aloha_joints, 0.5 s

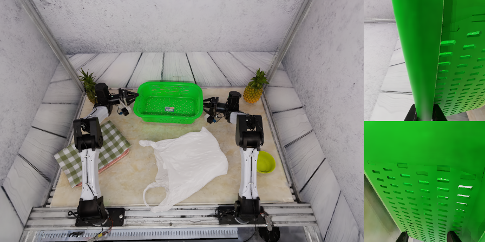R joints -2 147 98 26 -73 -108, 567 -168 64, 32 94 -12, 11 9 99, 41. L joints 6 157 121 22 82 102, 605 201 102, 24 -97 -5, -2 4 -100, 12. Camera -109 -49 923, 55 0 -83, -1 -100 0
[0.097, 2.736, 2.117, 0.390, 1.429, 1.789, 0.13, -0.036, 2.566, 1.702, 0.454, -1.271, -1.883, 0.44]

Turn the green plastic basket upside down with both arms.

[0.094, 2.738, 2.115, 0.396, 1.433, 1.793, 0.08, -0.033, 2.543, 1.711, 0.483, -1.282, -1.880, 0.27]
